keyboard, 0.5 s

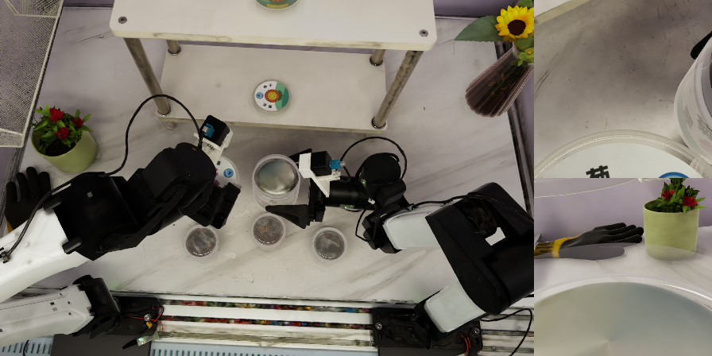R 16 719 265, -99 4 10, 10 6 99, 82. L -86 643 251, 35 77 54, 84 0 -54, 82. Camera 868, 0 93 36, 100 0 0

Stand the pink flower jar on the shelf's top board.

R> d78 r81 w29 k4 e20 l3 x40 L> d10 f12 w64 i8 q3 l7 x41
